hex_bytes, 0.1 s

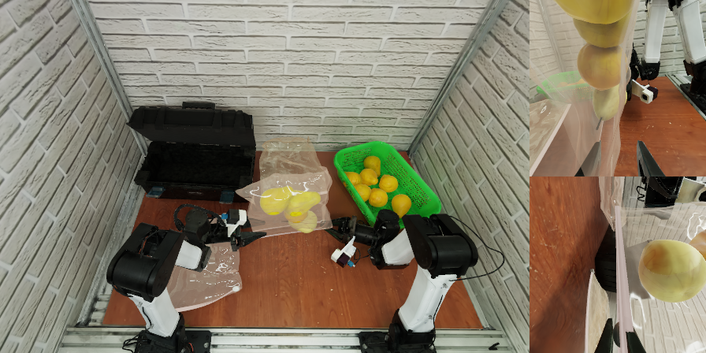R 201 797 444, -94 9 32, -12 -99 -8, 10. L -5 729 394, 99 -1 11, 11 9 -99, 31. Camera 895, 1 78 63, 100 -1 0

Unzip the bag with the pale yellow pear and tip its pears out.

7F57FF7F5800800800FFF80B8388038078047BFAB4
